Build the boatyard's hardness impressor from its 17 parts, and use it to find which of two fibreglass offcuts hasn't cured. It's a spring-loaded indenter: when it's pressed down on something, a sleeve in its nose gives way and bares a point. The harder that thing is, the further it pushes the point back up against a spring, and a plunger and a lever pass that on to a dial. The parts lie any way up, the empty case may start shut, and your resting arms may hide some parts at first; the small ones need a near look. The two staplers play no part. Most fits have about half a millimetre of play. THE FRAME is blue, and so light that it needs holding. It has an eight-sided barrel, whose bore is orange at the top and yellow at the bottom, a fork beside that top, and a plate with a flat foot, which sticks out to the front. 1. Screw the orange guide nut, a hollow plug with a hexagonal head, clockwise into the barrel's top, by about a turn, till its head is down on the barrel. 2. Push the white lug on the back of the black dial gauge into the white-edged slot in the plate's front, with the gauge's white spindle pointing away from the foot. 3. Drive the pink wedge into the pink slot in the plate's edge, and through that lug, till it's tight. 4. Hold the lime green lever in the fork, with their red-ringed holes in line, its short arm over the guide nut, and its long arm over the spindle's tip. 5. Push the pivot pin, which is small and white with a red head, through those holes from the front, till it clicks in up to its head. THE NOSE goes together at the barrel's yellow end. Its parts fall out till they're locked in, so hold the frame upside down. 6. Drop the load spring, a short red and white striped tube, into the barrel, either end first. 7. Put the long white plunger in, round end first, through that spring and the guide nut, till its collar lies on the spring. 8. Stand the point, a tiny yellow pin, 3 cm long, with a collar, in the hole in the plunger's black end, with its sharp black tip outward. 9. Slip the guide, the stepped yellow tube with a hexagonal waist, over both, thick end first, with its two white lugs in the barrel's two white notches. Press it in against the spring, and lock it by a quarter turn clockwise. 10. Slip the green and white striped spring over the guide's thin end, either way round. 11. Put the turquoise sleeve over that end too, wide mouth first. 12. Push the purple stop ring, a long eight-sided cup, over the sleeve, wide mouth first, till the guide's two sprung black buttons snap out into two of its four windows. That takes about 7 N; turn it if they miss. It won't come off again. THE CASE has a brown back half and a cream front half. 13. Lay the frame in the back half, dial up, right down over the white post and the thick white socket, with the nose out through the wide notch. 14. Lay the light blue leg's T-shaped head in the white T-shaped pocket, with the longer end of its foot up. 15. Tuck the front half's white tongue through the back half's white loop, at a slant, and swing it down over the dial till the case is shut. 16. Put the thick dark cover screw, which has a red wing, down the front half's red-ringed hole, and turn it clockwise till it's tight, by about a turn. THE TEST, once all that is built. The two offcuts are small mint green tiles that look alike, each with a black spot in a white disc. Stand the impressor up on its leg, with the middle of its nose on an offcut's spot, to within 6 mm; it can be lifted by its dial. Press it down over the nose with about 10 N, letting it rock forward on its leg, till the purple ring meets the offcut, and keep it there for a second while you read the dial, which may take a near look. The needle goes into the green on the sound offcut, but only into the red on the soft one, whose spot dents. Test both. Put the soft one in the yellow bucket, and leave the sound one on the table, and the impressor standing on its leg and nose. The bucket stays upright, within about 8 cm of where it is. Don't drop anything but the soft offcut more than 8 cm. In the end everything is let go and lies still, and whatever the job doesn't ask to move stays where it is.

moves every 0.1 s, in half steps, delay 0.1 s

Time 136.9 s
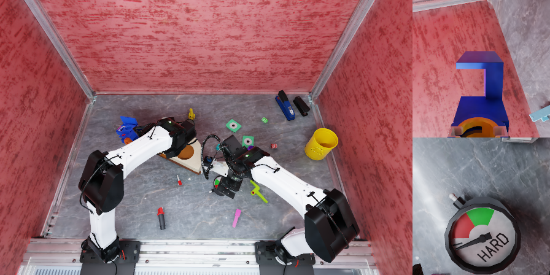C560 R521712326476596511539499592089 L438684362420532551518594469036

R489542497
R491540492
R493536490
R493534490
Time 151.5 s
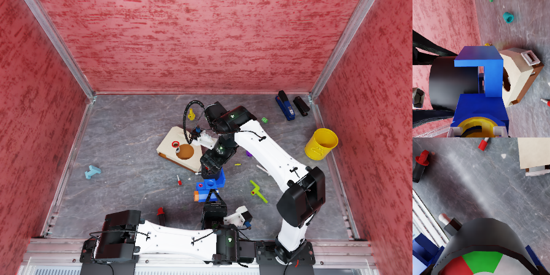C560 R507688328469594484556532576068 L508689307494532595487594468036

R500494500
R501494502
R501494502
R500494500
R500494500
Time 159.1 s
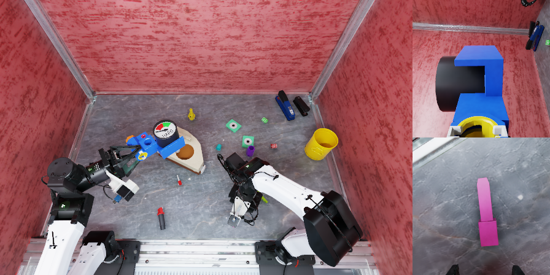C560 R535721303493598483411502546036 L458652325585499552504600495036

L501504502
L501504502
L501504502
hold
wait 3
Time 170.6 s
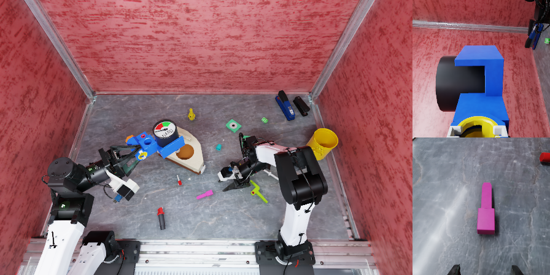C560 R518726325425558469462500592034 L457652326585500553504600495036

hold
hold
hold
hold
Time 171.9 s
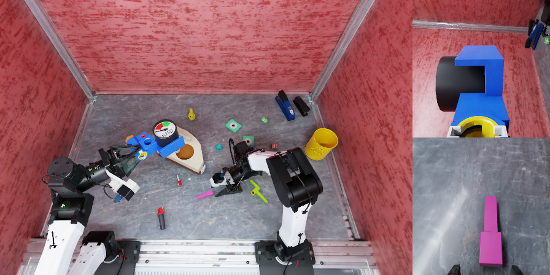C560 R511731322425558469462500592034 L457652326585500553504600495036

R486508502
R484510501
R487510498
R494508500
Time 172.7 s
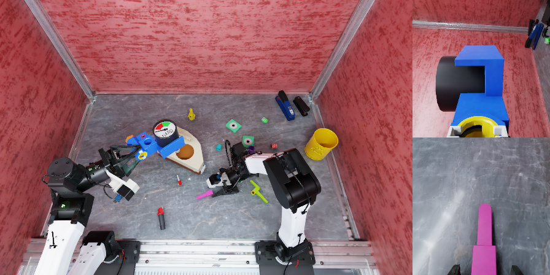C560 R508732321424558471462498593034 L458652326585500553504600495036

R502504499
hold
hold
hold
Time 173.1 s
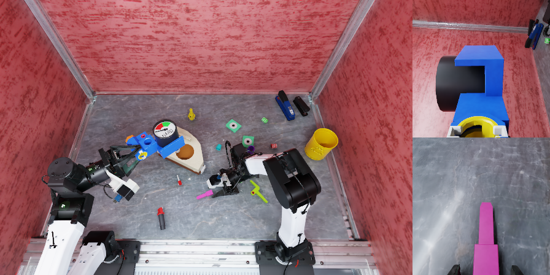C560 R508733321424558471463498593034 L458652326585500553504600495036

hold
R500500500500502500466
R500500500500500500467
R500498500500500500485
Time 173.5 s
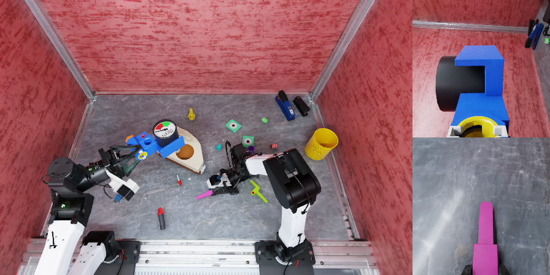C560 R508733321423558472464498593017 L458652326585500553504600495036

R501498502500500500484
R501498502500500500484
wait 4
R500490500 L513518480501508502490
R500480500 L528538461501516504490
R498472501 L538554445500522506490
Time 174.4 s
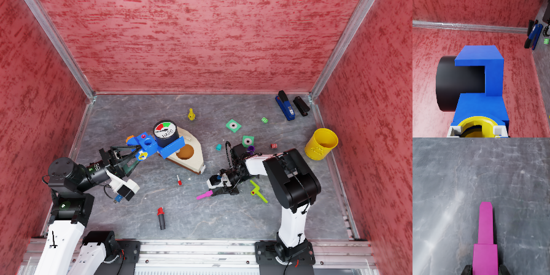C560 R508733321424558471464499593017 L458654325585500552504600494036

R501448504 L541556438503524510490
R504426507503500503490 L539556439503524512490
R507414509504498505490 L537560441501524510490
R514408504500498506490 L537564441501524510490
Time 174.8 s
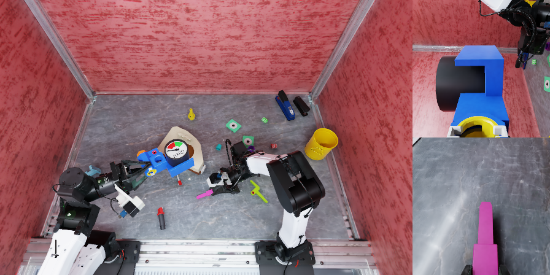C560 R508727321424557470463500593017 L465661315591502541500600496036

R521406500494498508490 L536570444499522511490
R523406493492496509490 L534566445501522512490
R524400489493496510490 L521544465502512508490
R523398485493496510490 L507524488502504506490
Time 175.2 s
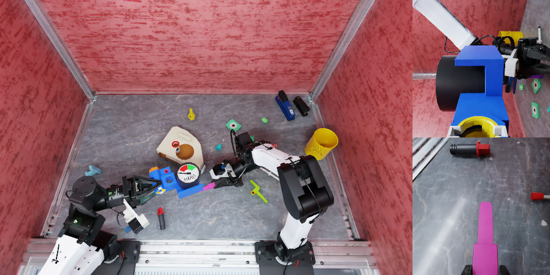C560 R510714323422555469463500593017 L471671305596506526495600496036

R522400483493496510490 L500510500
R522398483493498512490 L497506503
R524396481493498512490 L499506502
R524398481493500512490 L498504501
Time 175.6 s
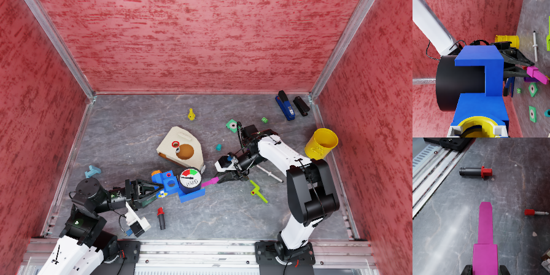C560 R513700323420550467462500592017 L472673304596507525493600497036

R522400481493500512490 L498504501
R517410479493500512490
R515422479495500510490
R511438480496500507490
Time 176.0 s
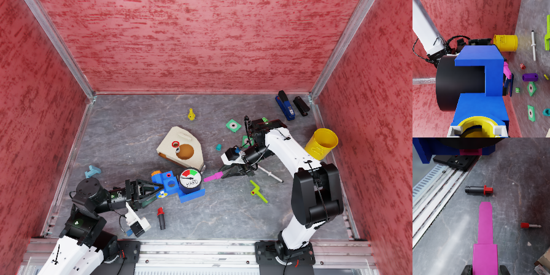C560 R516688322418545466462500592017 L472673304596508526493600497036

R498454480497500505490
R488466479
R482474480
R482478482
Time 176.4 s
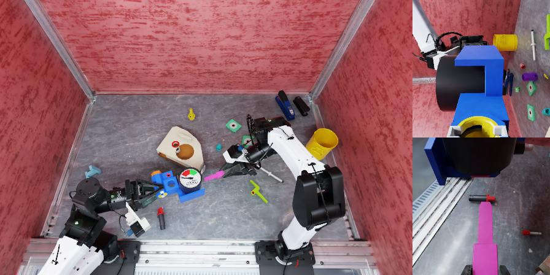C560 R516683321417543465462501593017 L472673304596508526492600497036

R482484487
R482490488
R482492488
R482492488499500502490
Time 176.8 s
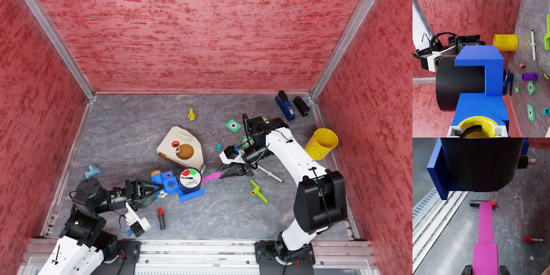C560 R513681319417543465462501592017 L472673304596508526492600497036

R487492491
R492492494
R496494495
R496494495
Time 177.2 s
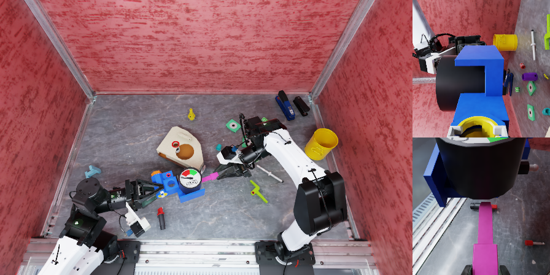C560 R511681318417542465462502592017 L472673304596508526492600497036

R498494492
R498494492
R498494494
R499494496
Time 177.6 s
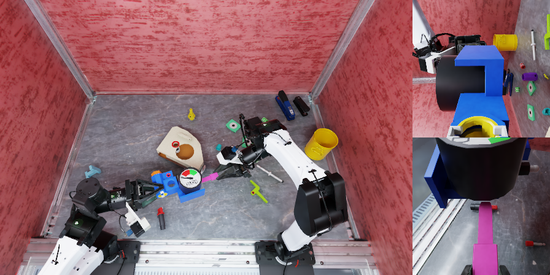C560 R511681318416542465462502592017 L472673304596508526492600497036

hold
hold
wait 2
R497500497501500502490
R492500494501502504490
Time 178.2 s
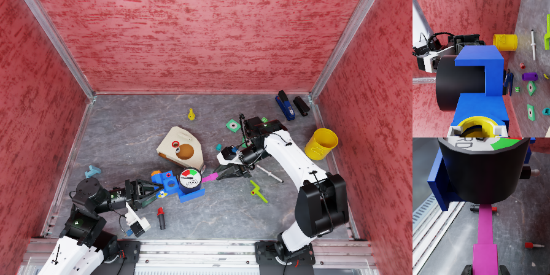C560 R511680318416542465462501592017 L472673304596508526492600497036

R492498494
R496498499
R497498505
R499500504
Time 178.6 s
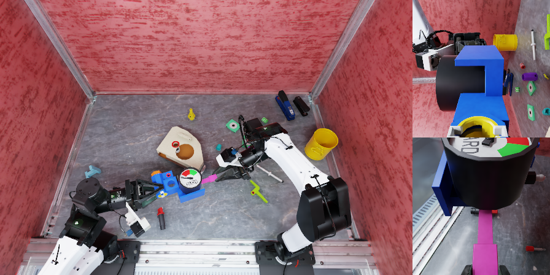C560 R510680316415541466462500593017 L472673304596508526492600497036

R499502504
hold
hold
hold
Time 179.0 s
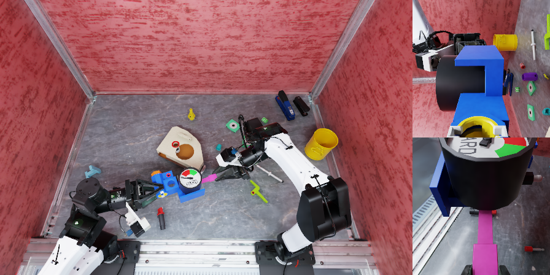C560 R510680317415541466463500593017 L472673304596508526492600497036

hold
R498502501
R494502500
R491500496
R486498496
R486496494
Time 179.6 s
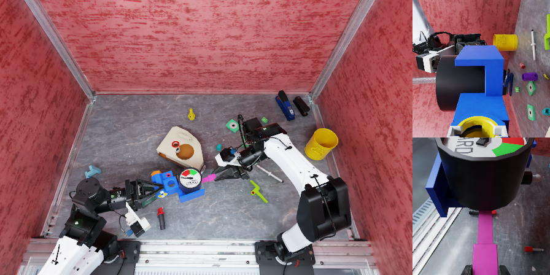C560 R509680317415541466463501593017 L472673304596508526492600497036

R486494496
R488494495
R489494497
R491494496
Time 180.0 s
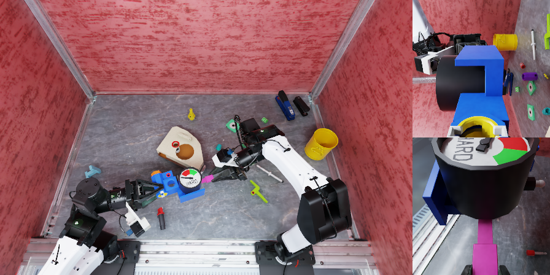C560 R507680316415540465463501593017 L472673304596508526492600497036

R491494496
R488494495
R484494494
R482494495
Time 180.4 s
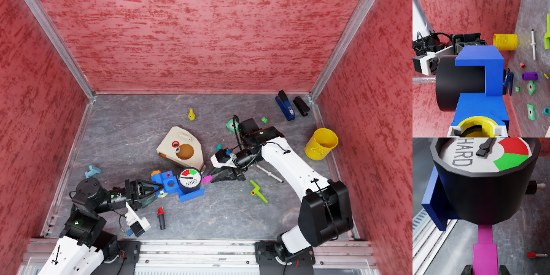C560 R506680315415540466463502593017 L472673304596508526492600497036

R482496495
R489496497
R494496500
R496498501
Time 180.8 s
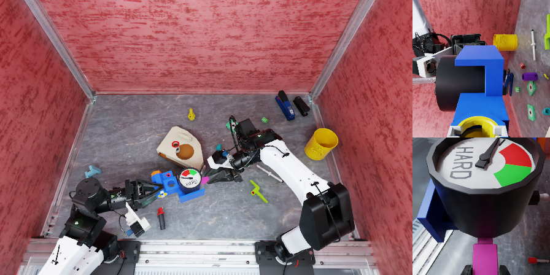C560 R504680314415540465463502593017 L472673304596508526492600497036

hold
hold
hold
hold
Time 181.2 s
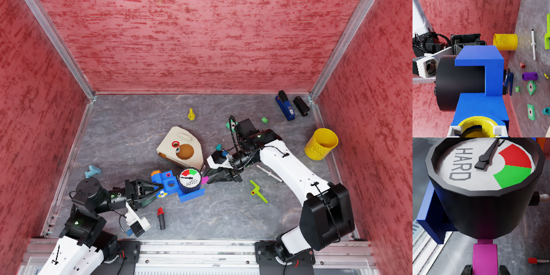C560 R504680314415540466463502593017 L472673304596508526492600497036

hold
hold
hold
hold
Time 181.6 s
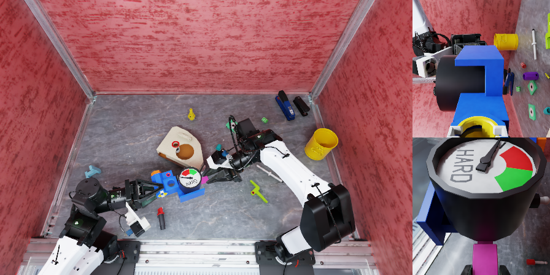C560 R503679314415540466463500593017 L472673304596508526493600498036

hold
R495498497501498502490 L501502502
R488494493
R482488487500494506490 L501504504498498501490
R478482481498492509490 L502504506
R477478477496492514490 L501506510499496502490
R473472472494490516490 L499506513499494502490
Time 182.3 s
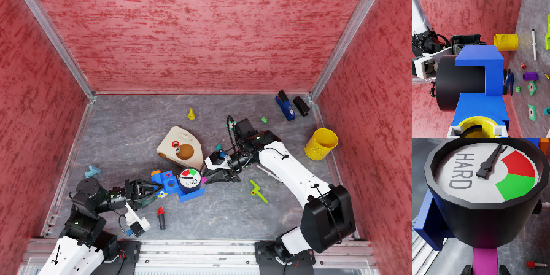C560 R502679314415540466462500593017 L472673304596508526493600497036

R471468471495488518490 L499506513499494502490
R471466473495486518490 L499504513501494502490
R470462469494484523490 L499504513501494502490
R470458467495484524490 L500504515501494502490
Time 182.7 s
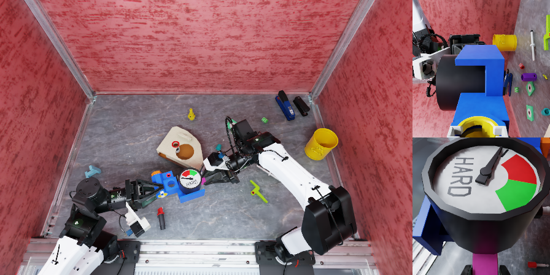C560 R501679313416541466462500593017 L472673304596508526492600496036

R467454464493482527490 L500504515501492502490
R464452460494480529490 L501504516501492502490
R466450460494480529490 L501504516502492501490
R466450460494480529490 L501504516502492501490
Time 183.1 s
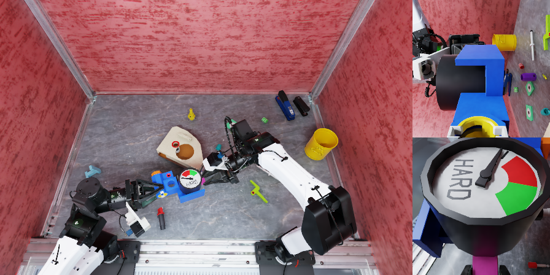C560 R501680313416541466463500593017 L472674304596508526492600496036

R466450460494480529490 L501504516502492501490
R466450460494480529490 L501504516502492501490
R466450460494480529490 L501504516502492501490
R468450459494480529490 L501504516502492501490
R468450459494480529490 L501504516502492501490
R468450459494480529490 L500504515502492501490
R468450459494480529490 L500504515502494501490
R468450459494480529490 L500504515502494501490
R468450459494480529490 L500504515502492501490
R472460468495484524490 L501502512502494501490
R478468475495488520490 L501502510
R482474480496490516490 L500500508502496501490
R482474480496490516490 L500500508
R485478485498492513490 L500500506
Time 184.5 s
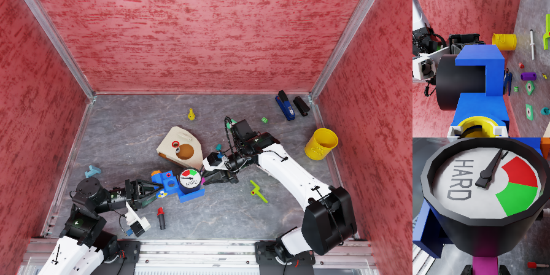C560 R501680313416541466463500593017 L472674304596508526492600496036

R488482489496494509490 L501498504502498499490
R491486490498496507490 L501498504
R494490493497498505490 L501498502
R497494497499498502490
R498498501498500501490 L499496502502500499490
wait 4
R498494499499498504490 L501498502
R495488495498496509490 L501500502502500499490
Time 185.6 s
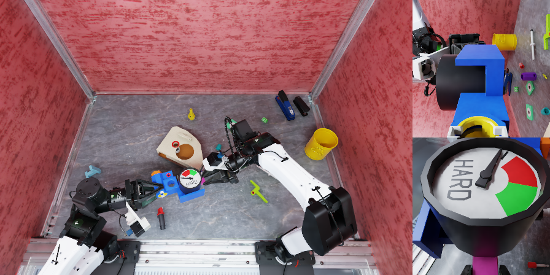C560 R501679313416541466463500593017 L472674304596508526492600496036

R488480487498492513490 L502500506502498501490
R479472477497488518490 L502502508
R475464470496484522490 L501502510502494501490
R471458465495482526490 L499504513502492501490
R468452461496480528490 L500504515502492501490
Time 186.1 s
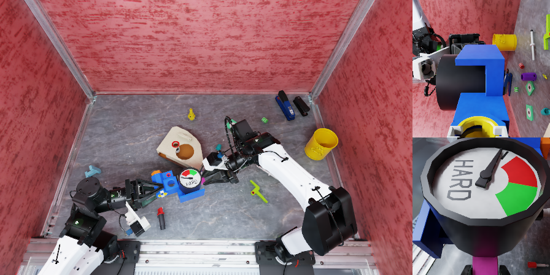C560 R501679313415541466463501593017 L472674305596508526492600496036

R468452461496480528490 L501504512502492501490
R467448457494478531490 L500504515501492502490
R464444454495476533490 L501506516501492502490
R461440451493474535490 L501506516501492502490
R460436447494474537490 L501506518501490504490
R457432444493472540490 L501508518501490504490
R459434443493472540490 L501508518501490504490
R459434443493472540490 L501508518501490504490
R459434443493472540490 L501508518501490504490
R459434443493472540490 L501508518501490504490
R459434443493472540490 L501508518501490504490
R459434443493472540490 L501506518501490504490
R459434443493472540490 L501506518501490504490
R459432443493472540490 L501508518501490504490
R459432443493472540490 L501508518501490502490
R459432443493472540490 L501508518501490502490
R466446455494478531490 L500504515501492502490
R474458466496482524490 L501504510502494501490
R478466473497486520490 L500502508
R477466471497486520490 L500502508
R481472478497488518490 L500500506502496501490
R484478482498490513490 L501500504
R487482485499492511490 L501500502502498501490
R490486488498494509490 L501498502
R493490491500496506490
R495494495499496504490 L500498500502498499490
R498498499501498502490
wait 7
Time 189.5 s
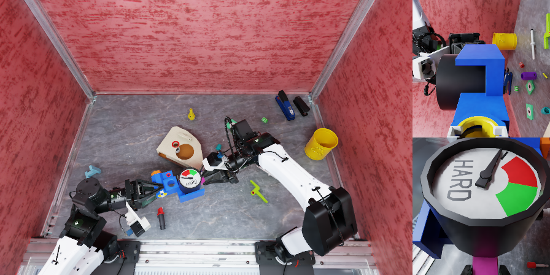C560 R501679313415541466463500593017 L472674304596508527492600496036

hold
R503502503499502498490 L500496500502502499490
R506506507499504496490 L499496498
R509510510500504494490 L499496496
R509512510500506494490 L499496496
R513516515502506491490 L499494496
R516518518501508489490 L498494494
R518520518501508487490 L498494494
R515520516501508487490 L500494494
R515520516501508487490 L500494494
R515520516501508487490 L500494494
R515520516501508487490 L501496496
R515520516501508487490 L501496496
R515520516501508489490 L501496496
R515520516501508489490 L501496496
R515520516501508489490 L501496496
R515520516501508489490 L501496498
R515520516501508489490 L501498498
R507510509501504496514 L500500500
R498500501500500500513 L501502502498500501490
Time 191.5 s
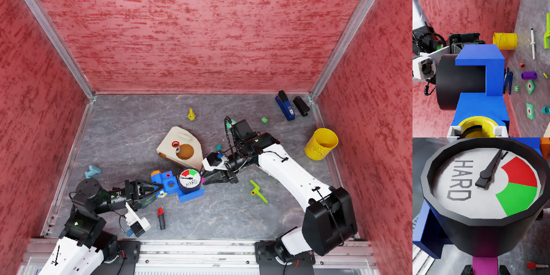C560 R501679313415541466463500593017 L472673304596508527493600496036

R512492505501500502512
R520482505
R546474514498500501500 L499502504
R563470517496500499500 L499502504
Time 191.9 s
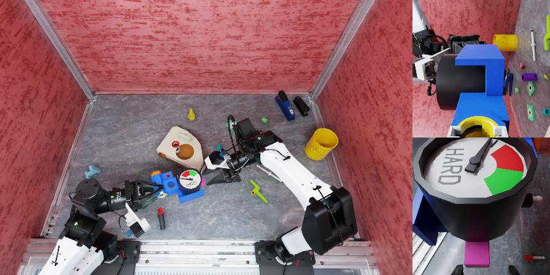C560 R504679316416543469465500594029 L472673304596508526493600497036

R549478505 L499502504
R548506484490502488500 L499502504
R547530474489508476500 L499502504
R555544476488516466500 L499502504
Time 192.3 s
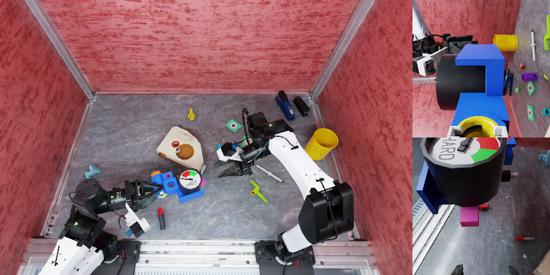C560 R512678320416547472469502595029 L472673304596508526493600497036

R562548478489524462500 L499502504
R563546480489528462500 L499504504
R560550485489530462500 L499504504
R558552492491532461500
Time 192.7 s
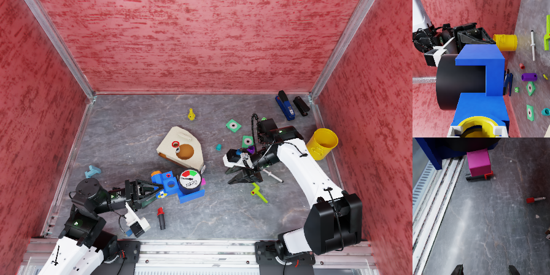C560 R522685317424561478482512598029 L472673304596508526493600496036

R557554494493534460500
R557554494493536462500
R557550496496538464500
R558550500497540468500
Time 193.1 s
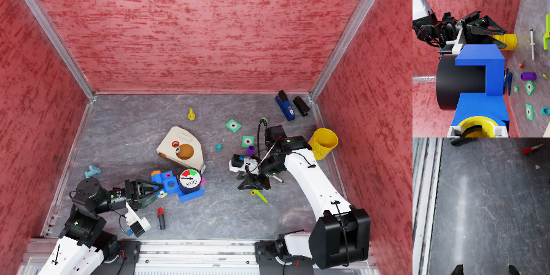C560 R532694316435575488502518598029 L472673304596508526492600496036

R556550501497542468500
R552546502498540471500 L529496508502508499490
R549542503501538473500 L557492517506518498490
R539532505502532479500 L566488521508520498490
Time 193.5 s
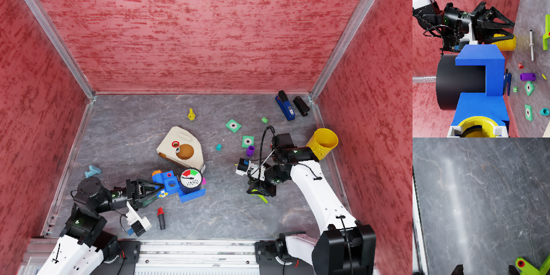C560 R541701315448585497524518595029 L474674305597510524491599494036

R537530504503532480500 L568482526515520494490
R537532506503532480500 L570474528522520490490
R534530503503530482500 L567466523525520487490
R535530505504530484500 L568478520525520487490
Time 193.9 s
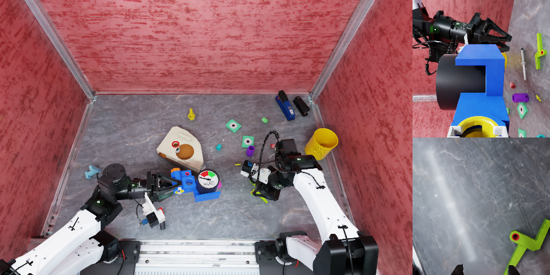C560 R548706315458591504541515590029 L486679309598514511487599490036

R535530507506532484500 L568490518525520485490
R533530505506530484500 L563498517523520487490
R535530505506532484500 L554516514521518488490
R535528507508532485500 L544520508523516485490
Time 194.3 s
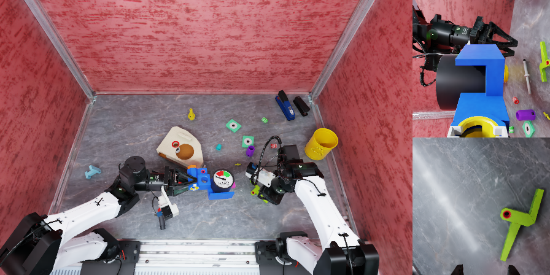C560 R553711314468594509555510583029 L497684313599512502488599493036

R533526507508532485500 L538526502521514486490
R521518509507522490500 L524510495520512488490
R512520511507516494500 L514502490520510488490
R506522513507512496500 L507502488519510486490
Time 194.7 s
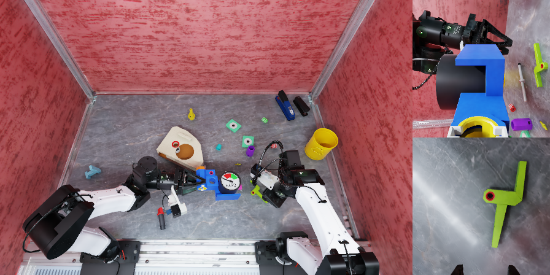C560 R559715314478597514567505574029 L502691315599511498489599496036

R503526510508510498500 L506516486514510490490
R501522510508508498500 L502524485510508493490
R499518511508506500500 L499518482509508495490
R498514513508504500500 L496516478509508495490
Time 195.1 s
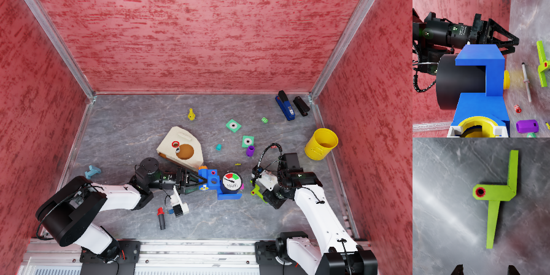C560 R560719314482597515571502570029 L504694316600508497492600501036

R495512512506504500500 L498518478507508496490
R495512510506504500500 L498522478506508498490
R494514508506504500500 L496524478504508499490
R493514506 L494520479504506499490
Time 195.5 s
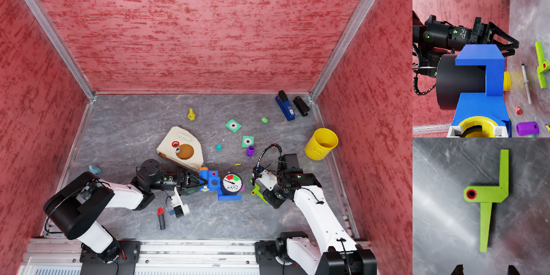C560 R561720315483597517573500568029 L504696316600507496493600503036

R493510506 L494514479504506499490
R491506507 L495510481504506499490
R491504505 L495506481504506499490
R490506503 L495508481
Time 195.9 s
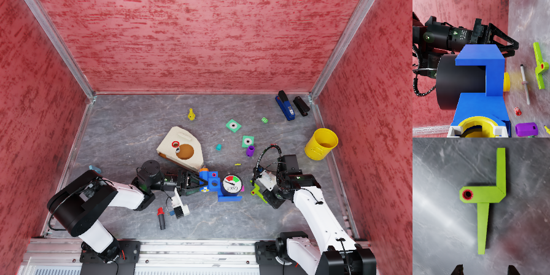C560 R561721315484597518574499567029 L504697316600507495494600503036

R490506503 L495508481
R492504502 L496508485
R493500504 L497506490
R495498504 L499504496
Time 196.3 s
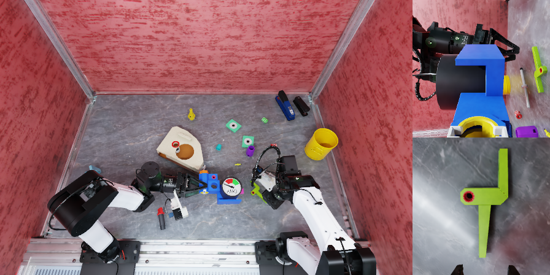C560 R561722315484597519574499568029 L504698314600506493494600504036

R496498501
hold
hold
hold
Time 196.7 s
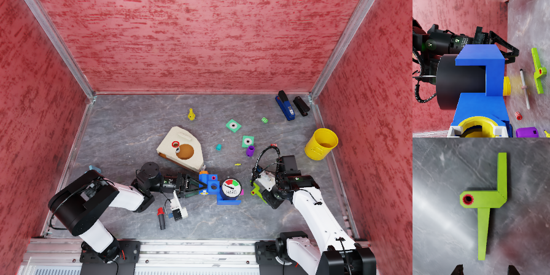C560 R561722316484597520574499568029 L504698313600506493494600505036

hold
hold
hold
hold
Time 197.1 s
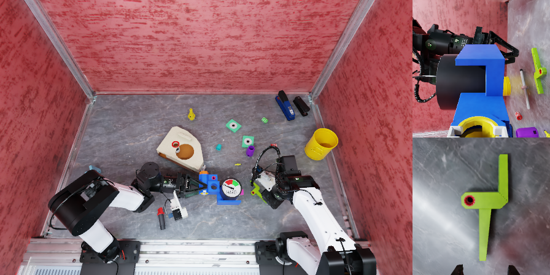C560 R560722316483597520573499568029 L504698313600506493494600505036

R497518503
R493534506
R492540509
R491536513
R493528519
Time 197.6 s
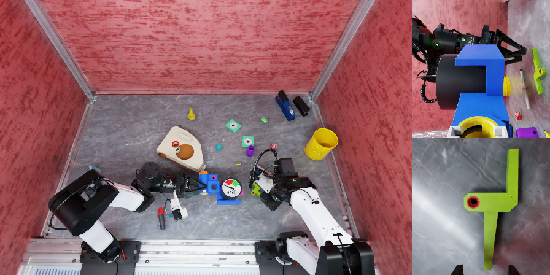C560 R559727315483597518573500568029 L504698313600506493494600505036

R493524519
R496522516
R497518511
R497518511
